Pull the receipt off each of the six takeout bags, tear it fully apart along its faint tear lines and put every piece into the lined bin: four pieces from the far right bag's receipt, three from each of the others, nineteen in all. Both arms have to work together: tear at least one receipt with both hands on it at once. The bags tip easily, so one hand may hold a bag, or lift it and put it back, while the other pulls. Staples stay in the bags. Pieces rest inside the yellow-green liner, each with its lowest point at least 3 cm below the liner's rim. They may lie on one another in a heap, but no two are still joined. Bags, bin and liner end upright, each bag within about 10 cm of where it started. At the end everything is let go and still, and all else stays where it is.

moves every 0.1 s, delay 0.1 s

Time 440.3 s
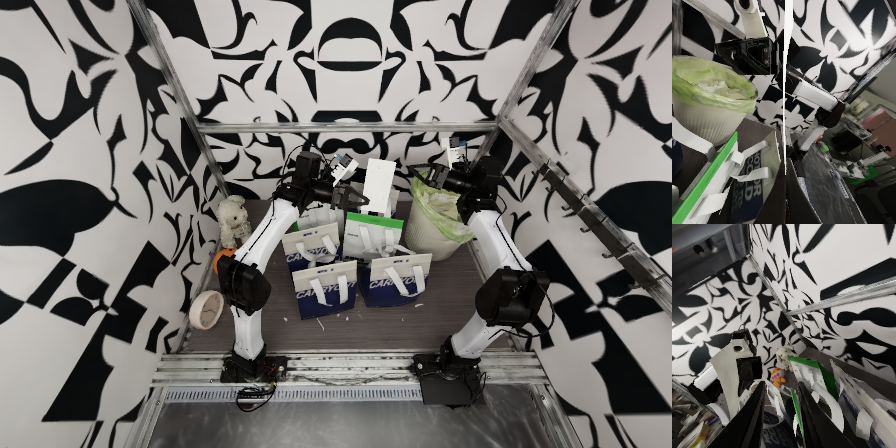C550 R559604390407494537526559576034 L532616369597511476486445418000

R497471457501489504500 L518509502495504503500
R497478470503494502500 L510507502496502502500
R497482479504497501500 L506508502497501502500
R498484483505499500500 L505509501497501502500
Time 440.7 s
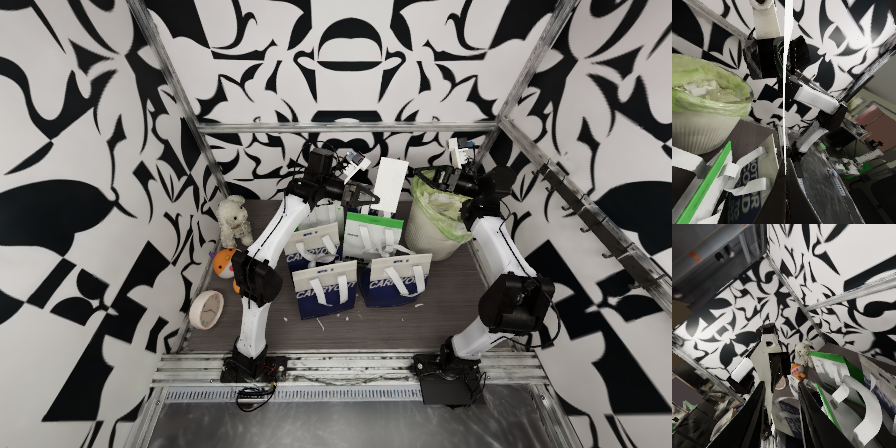C550 R559601383405492529518562576034 L535616369596511474484443419000

R498484485506499500500 L505509501497501502500
R498484485506500500500 L505508502
R499485487506500500500 L505507502
R499490491504500500500 L504506501
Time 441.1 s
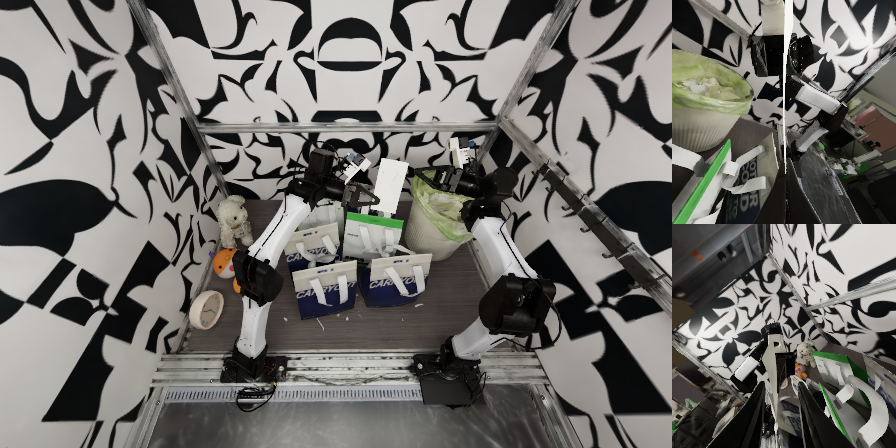C550 R558598380404491528517560578034 L536618370596512473485441420000

R500496497 L502503500
R501502503
R501504504
R501504504
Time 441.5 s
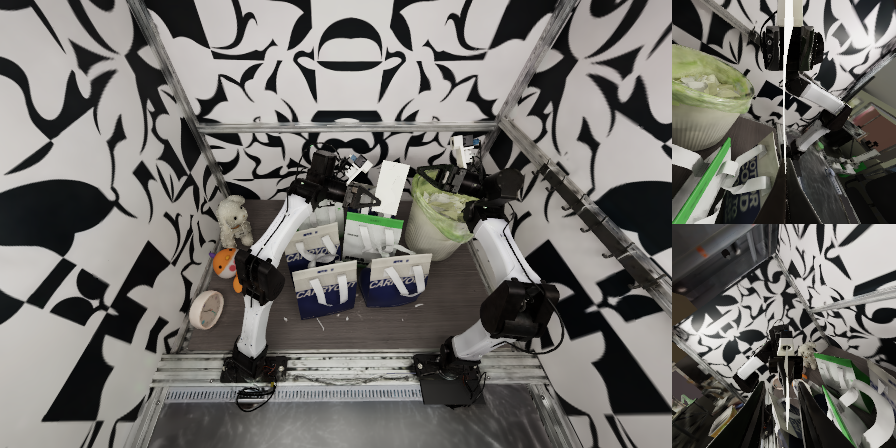C550 R558596378404490527517558580034 L536619369595512472485441421000

R501504504
R501504504
R500504504
R500504504
R500504504
R500503504
R500503503
R500502502
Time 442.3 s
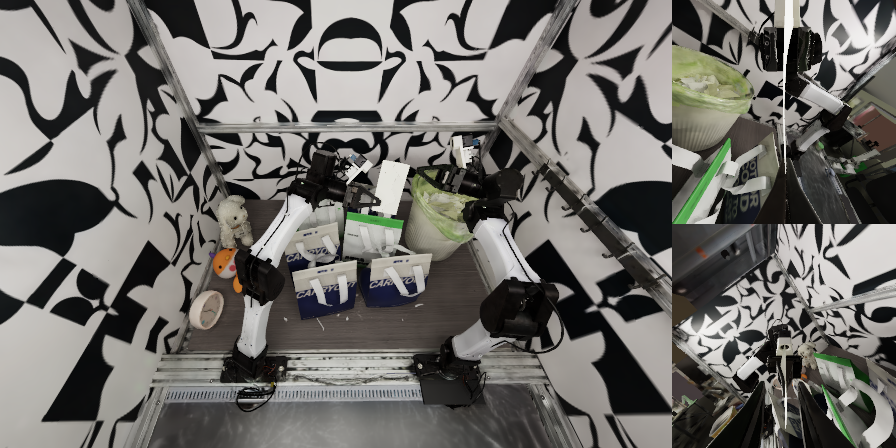C550 R558597379404490528517559579034 L536618369595512472485441421000

hold
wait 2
R495501500
R491502500
R481503501
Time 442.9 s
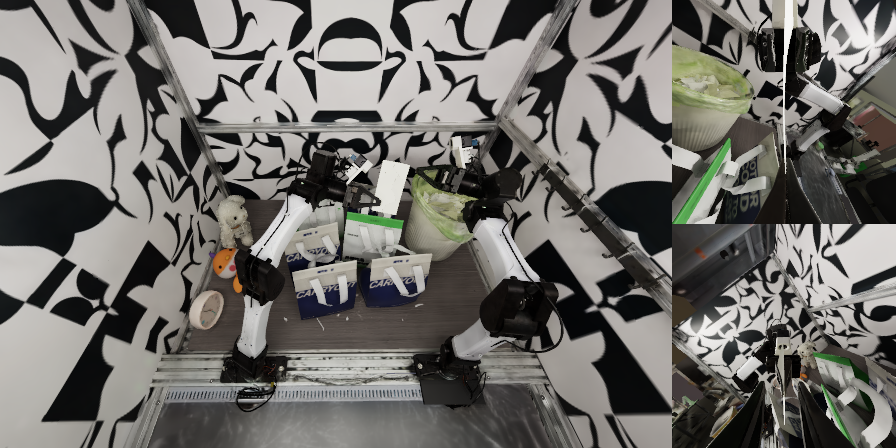C550 R558597379404491528517559579034 L536618369595512472485441421000

R473501502
R470498502
R474494503502502500500
R485490502504503500500
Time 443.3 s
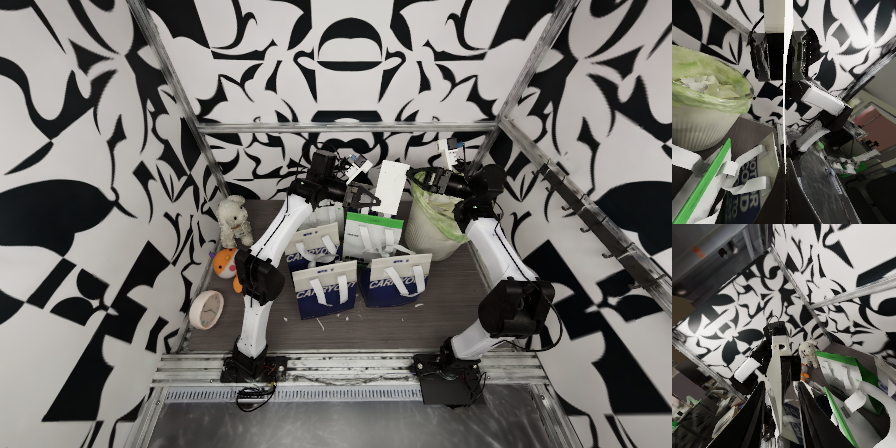C550 R551601381404491526516562577034 L536618369595512472485441421000

R491486501505503500500
R497487500505503500466
R498488498504502500466
R498489497504501500487
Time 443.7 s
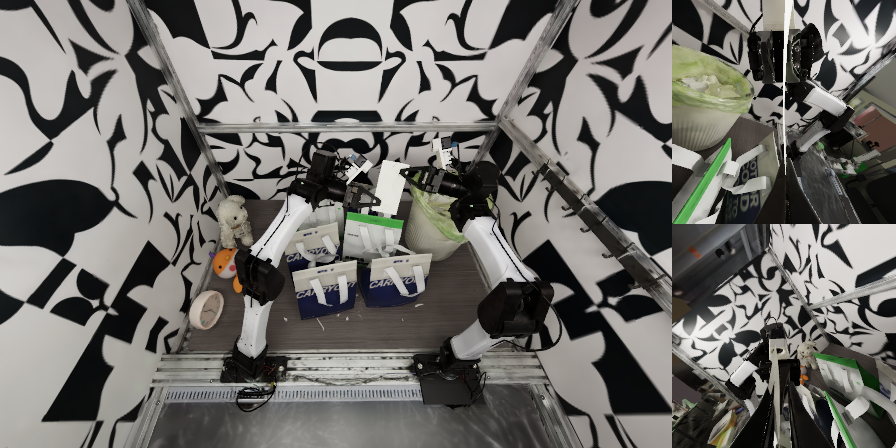C550 R548600381404492528517561578000 L536619371596513474487440421000

R499490498503501501500 L500496495
R499490498503501501500 L500496496
R499490498 L500496496
R502488499 L500497496
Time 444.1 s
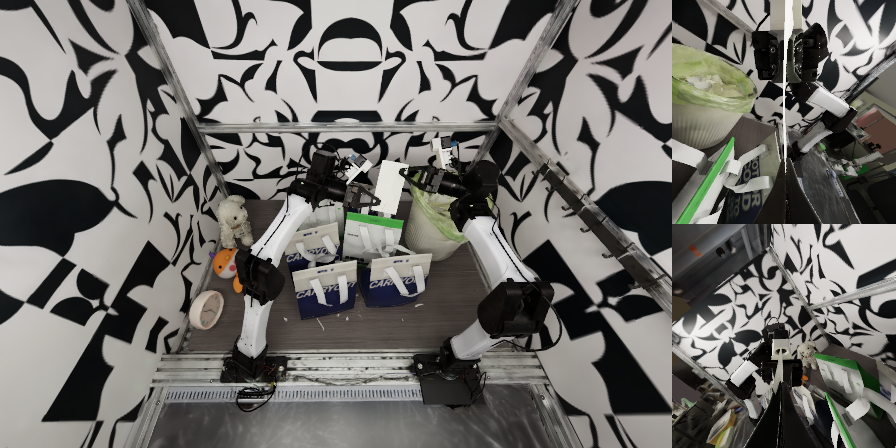C550 R547600381404492528517560578000 L536619371596513474487441421000

R505487501 L500498496
R514483507 L500500496
R521479513 L500501496
R529480525499505502500 L500503497497501501500
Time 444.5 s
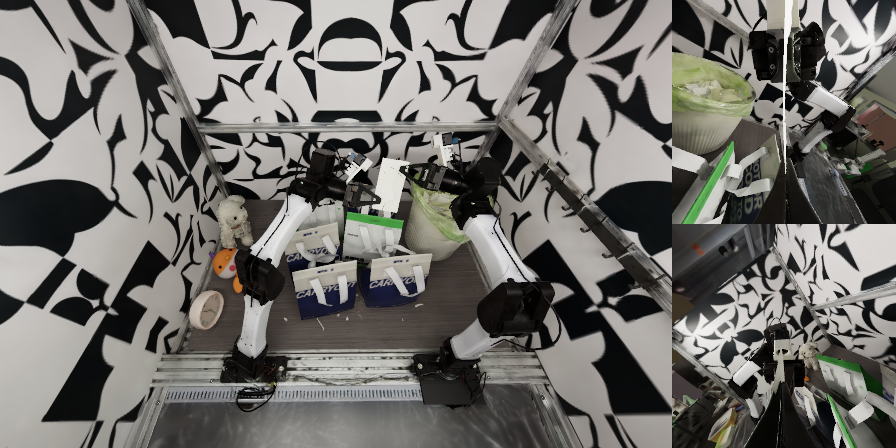C550 R547597381404492525516559579000 L536617371596512474484444419000

R538482536497512504500 L499505496496501502500
R537501540490519504500 L500504500
R535516545484524505500 L499503503
R540532546479531503500 L499501504
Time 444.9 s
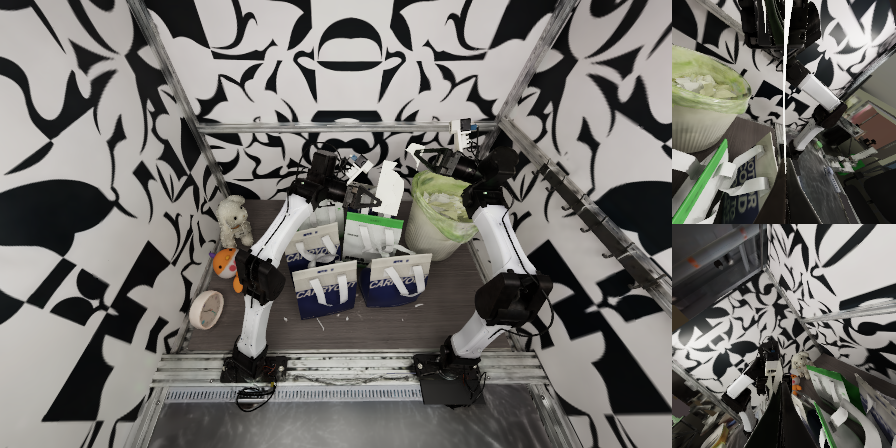C550 R559592392410489542526563573000 L536618368595512471483441421000

R545541545478536501500 L499500505
R550550536477537496500 L500500505
R552555525477537492500 L500500504
R553559511476534487500 L501500503
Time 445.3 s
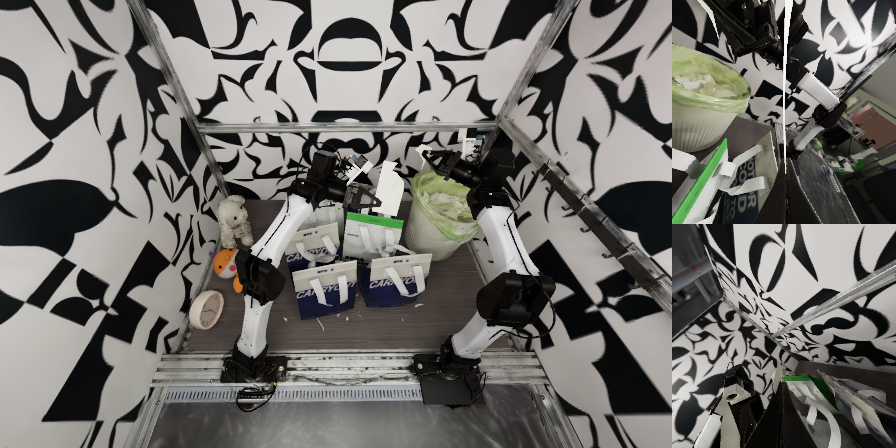C550 R573604406431503572548576543000 L536618368595512471483441421000

R554563501475533484500 L501500503
R554568491474529481500 L501500503
R553572484472527480500 L500500502
R549572486472521481500
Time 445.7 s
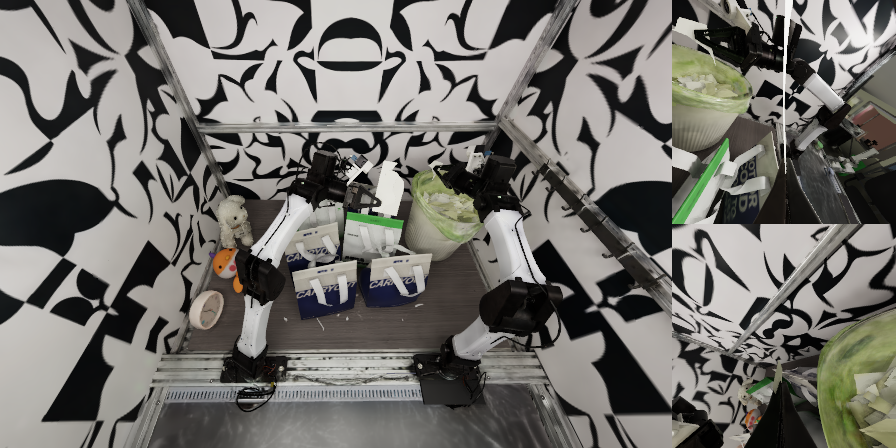C550 R588622407460532586569573505000 L536619369595512472484441421000

R545571490473517482500
R539569499475511484500
R535569508477507487500
R527557511482504491500
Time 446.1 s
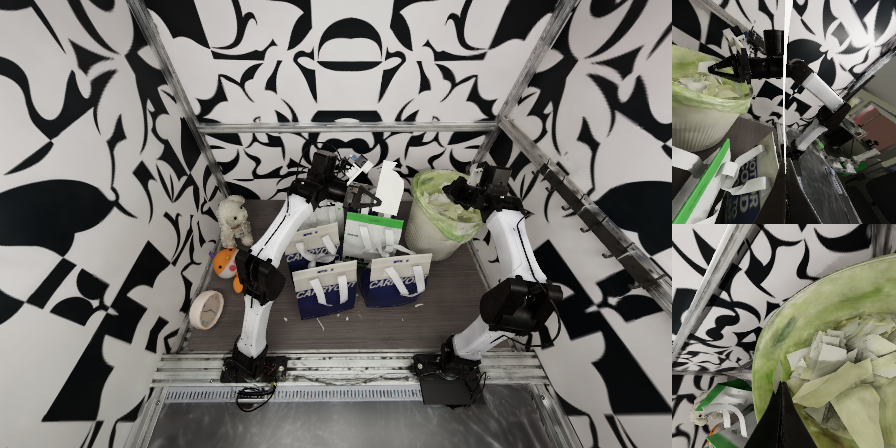C550 R600642406481559579578557476000 L536618369595512472484441421000

R520542507486502493500
R510519502494500496500
R505503501
R501498501
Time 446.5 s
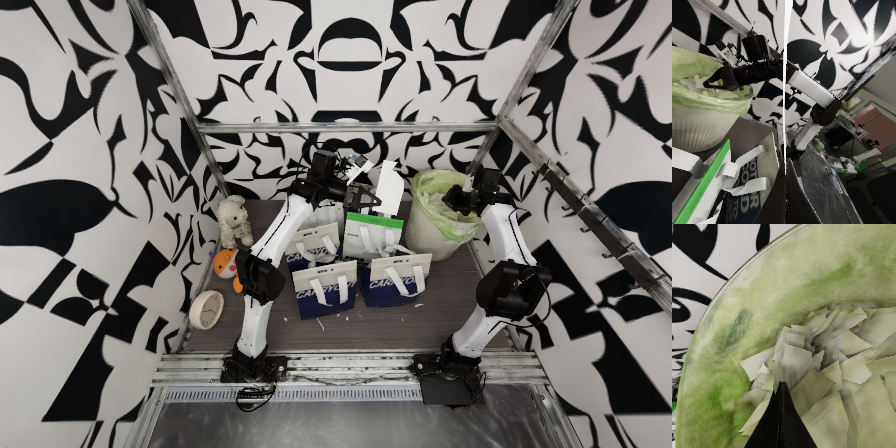C550 R605653408488570571581548467000 L536618369595512472484442420000

R501498501
R500497501
R500497502
R499497502
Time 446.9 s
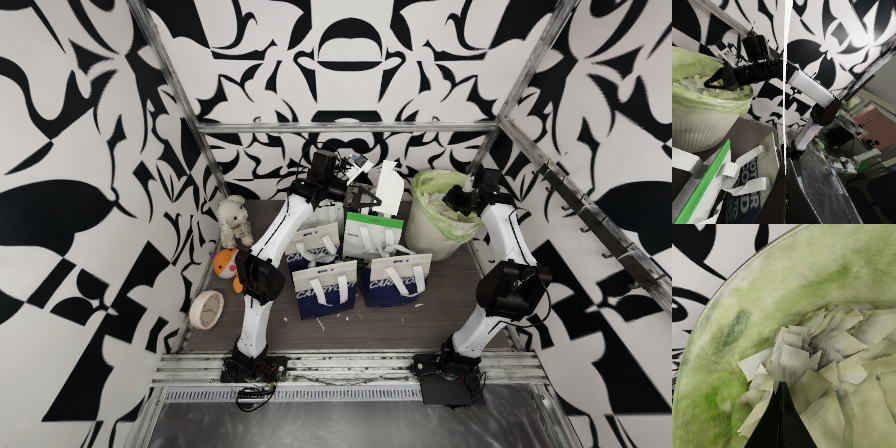C550 R606653408489570571581547466000 L536618369595512472484442420000

R498498502
R498498502
R498498502
R499498502
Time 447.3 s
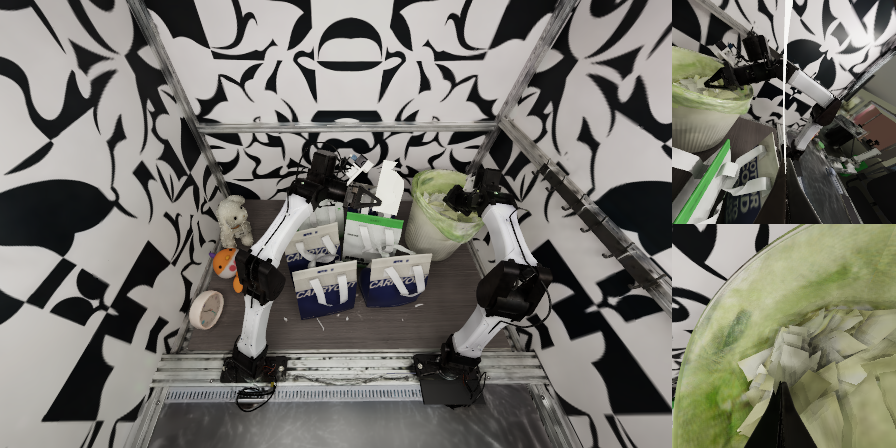C550 R606653408487569571581548467000 L536618369595512472484442420000

hold
hold
hold
hold
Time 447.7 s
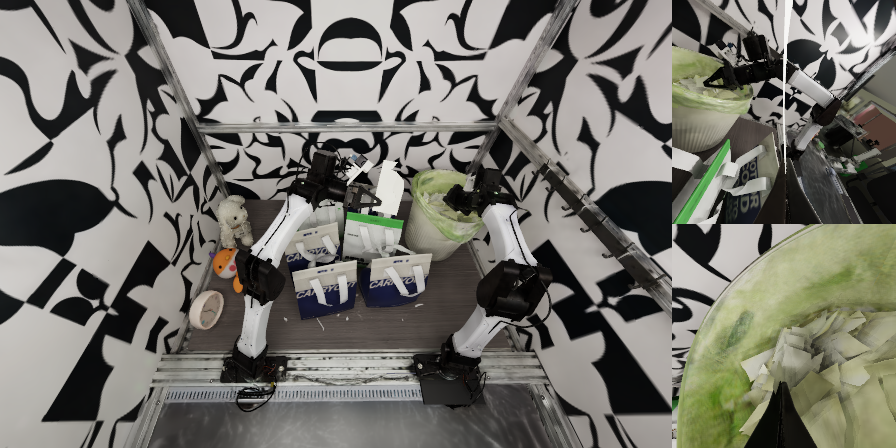C550 R605652408487569571581549468000 L536618369595512472484442420000

hold
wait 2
R500501500499501500532
R500501500499501500532
R500501500499501500521
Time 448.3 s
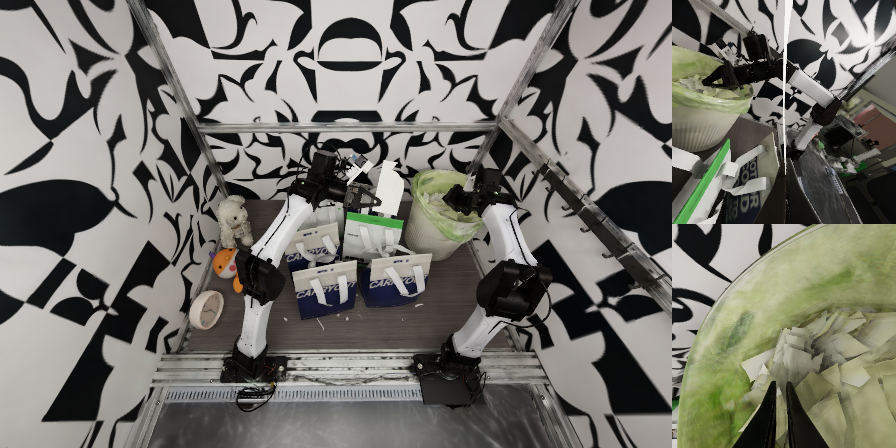C550 R605652408487569572581549468031 L536619369595512472484441420000

hold
hold
R500502499
R499500499500500501500
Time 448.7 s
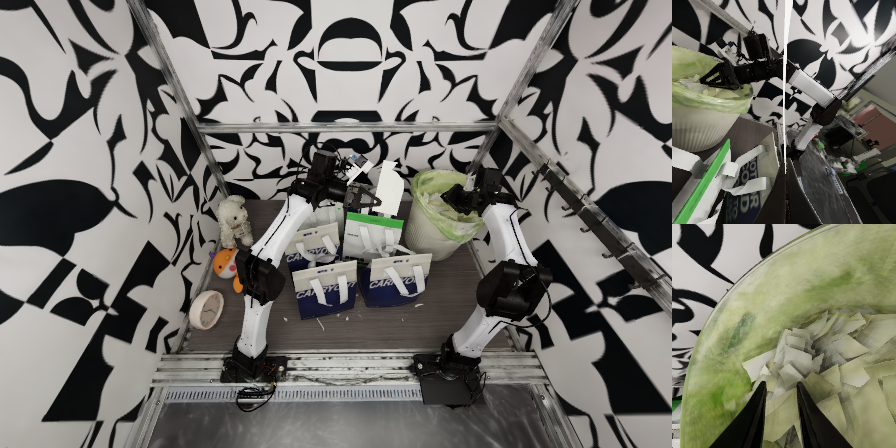C550 R605652408487568572581549468032 L536619369595512472484441420000

R498498498
R489481494506498504500
R482463489512497506500
R470442485519494511500
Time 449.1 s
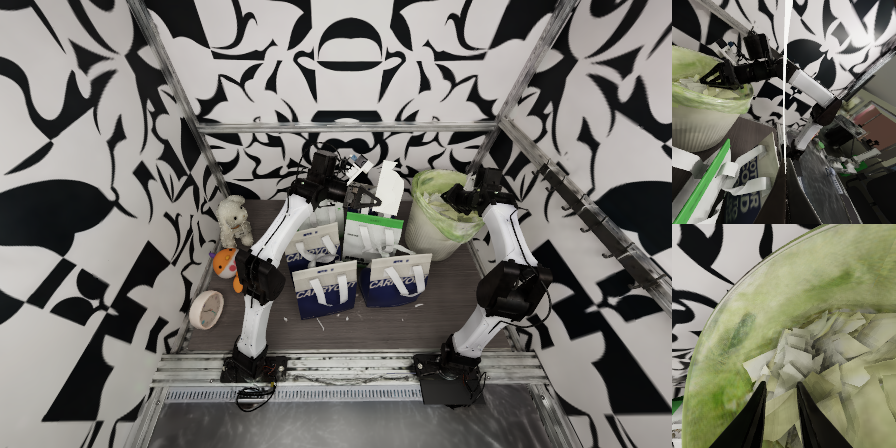C550 R605651408486567573580551469032 L536619369595512472484441420000

R461423481526490514500
R450420487531484517500
R443428493532479520500
R439441494530473521500
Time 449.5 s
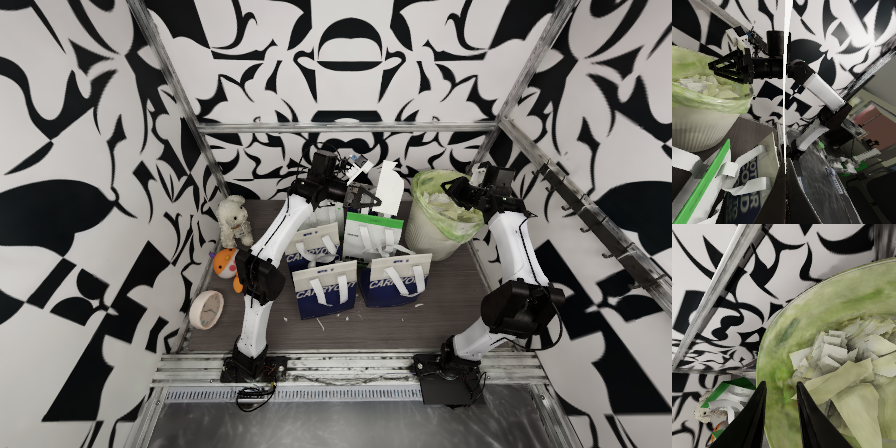C550 R594630403470543585574567492032 L536619369595512472484441420000

R437447491529469520500
R437447477530465518500
R436442464531463515500
R438442446532460511500
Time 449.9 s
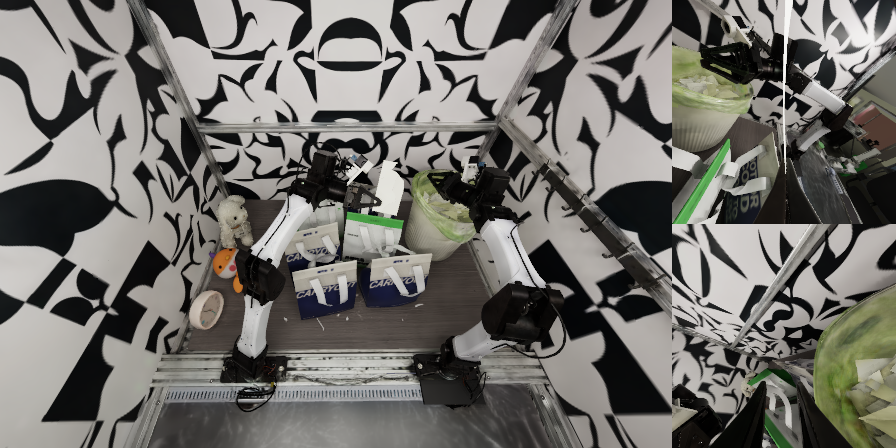C550 R580623403444520581558578521032 L536619369595512472484441420000

R440445435532458508500
R445459424530458503500
R451472419528458499500
R462482428522466496500
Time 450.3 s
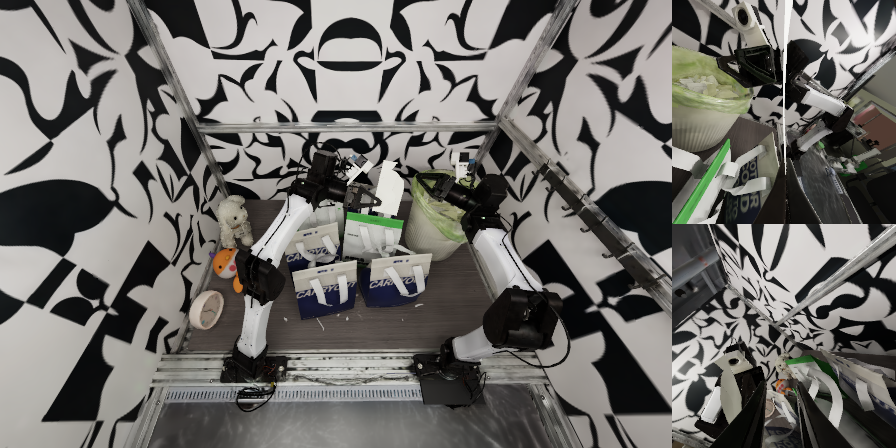C550 R562611386414493551532571563032 L536619369595512472484441420000

R472488440518473495500
R483491458513483496500
R490494471508490498500
R495497481504495499500
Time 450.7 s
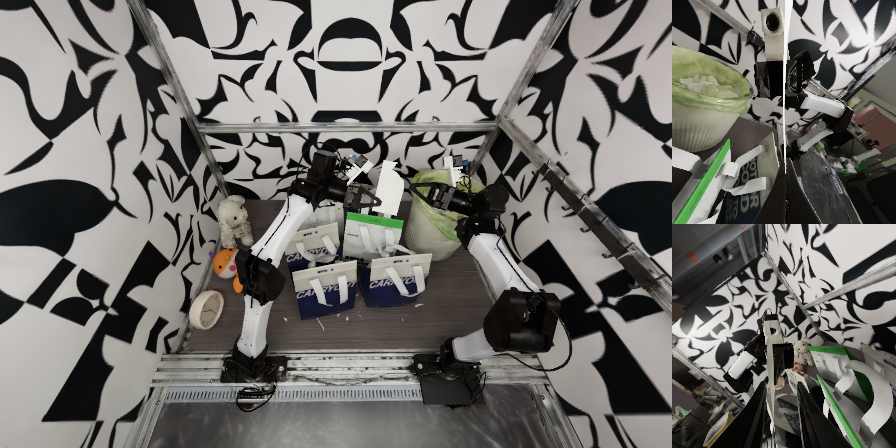C550 R556609375405490531519560577032 L536619369595512472484441420000

R496499486502497499500
R497500489
R497500490
R497499492
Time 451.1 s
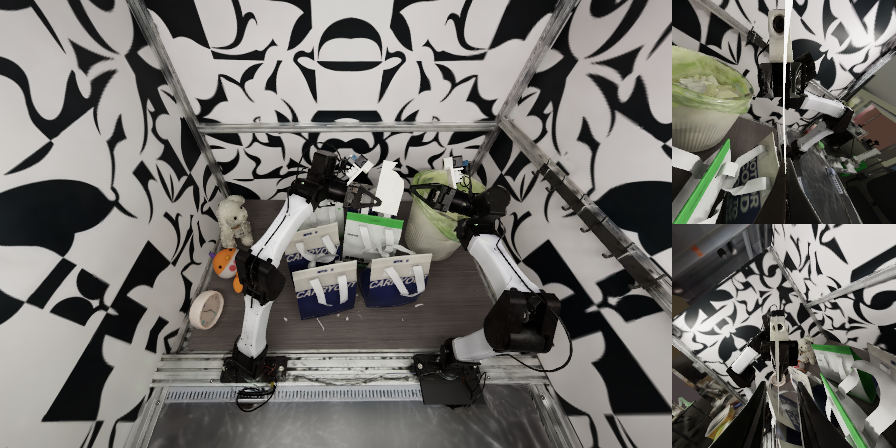C550 R556608373405491529518559578032 L536619369595512472484441420000

R498499495
hold
R500502501
R500502502
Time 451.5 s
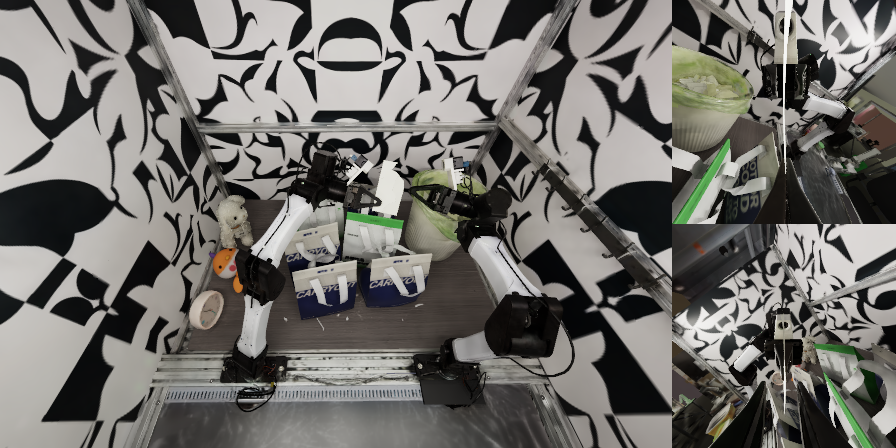C550 R555608371405491528518558579032 L536619369595512472484441420000

R500501502
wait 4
R497501502
R494500504
R486498506
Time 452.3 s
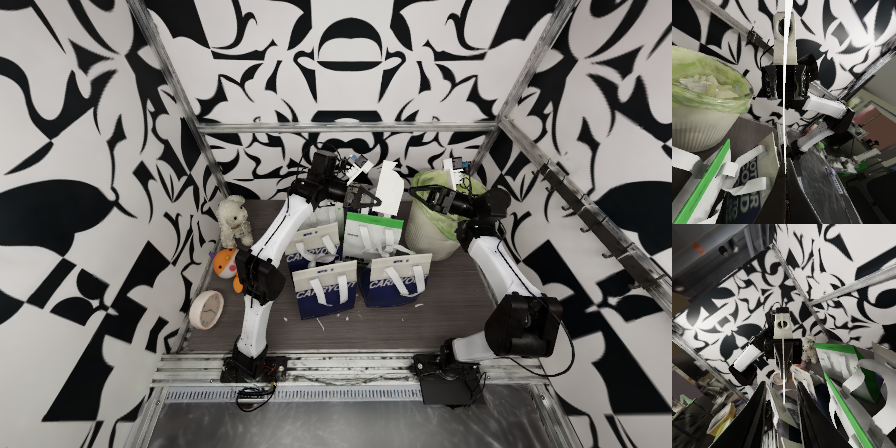C550 R554609371404491527517559579032 L536619369595512472484441420000

R480496510
R480494511
R483494513501504501500
R491497514500504501500
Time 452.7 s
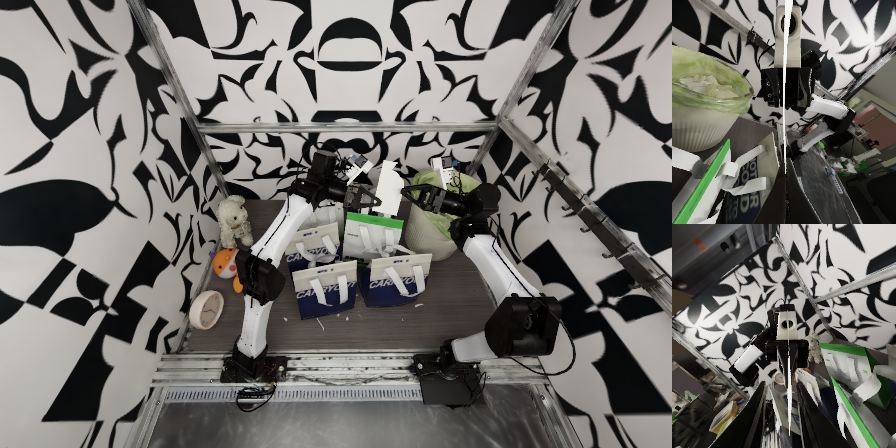C550 R547607371404491525515558580032 L536619369595512472484441420000

R496499514500504501500
R500499512500504501468
R501498509501503500468
R501497507501502500487
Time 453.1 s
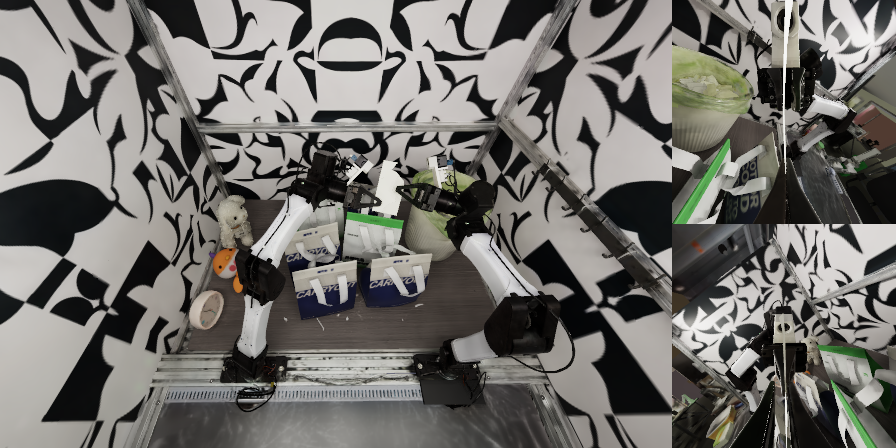C550 R545608373404491527517559579000 L536618369595512471484441421000

R501496506
R501496506
R501496505
R505496503
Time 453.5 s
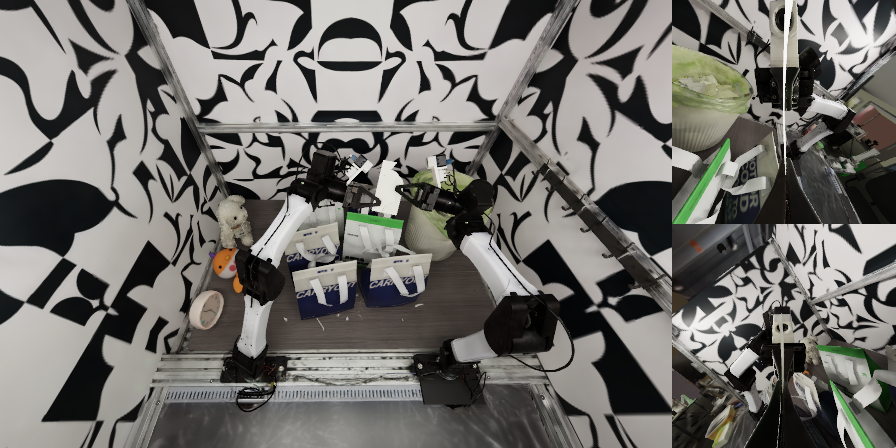C550 R545608373404492527517559579000 L536619370595512472484441421000

R510497501
R520499501501502501500
R529501502501502501500
R541500519498509503500
